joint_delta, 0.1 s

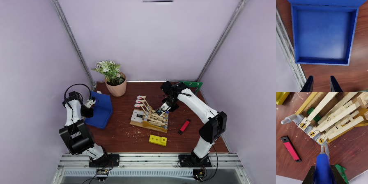R joints 31 102 101 -85 2 -95, 293 -142 185, 6 0 -100, 82 57 5, 23. L joints 30 90 76 -68 8 46, 276 437 142, 19 -6 -98, -30 -96 0, 24. Camera -123 67 884, 64 1 -77, 0 -100 -1

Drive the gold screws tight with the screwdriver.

R493507475531500322489 L500500500500500500501
